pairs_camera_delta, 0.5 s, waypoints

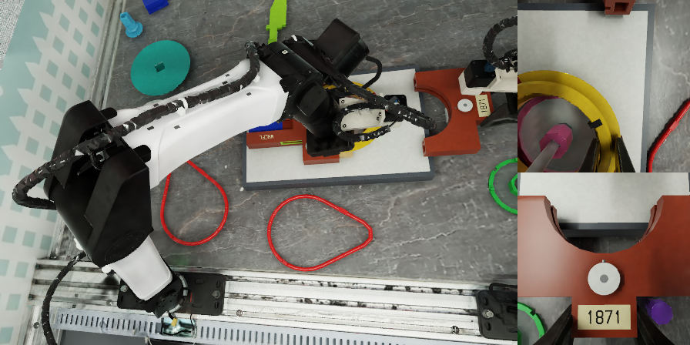R 385 -110 661, -34 29 90, 0 -95 31, 50. L 147 -55 667, 51 28 81, -1 95 -32, 11. Camera 712, -20 -31 -93

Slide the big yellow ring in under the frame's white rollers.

R: position x=+0 y=+0 z=+0 rotation rx=+0.0 ry=+0.0 rz=-0.1 grip=-40 | L: position x=-13 y=+2 z=+2 rotation rx=-1.2 ry=+0.2 rz=-0.7 grip=-11
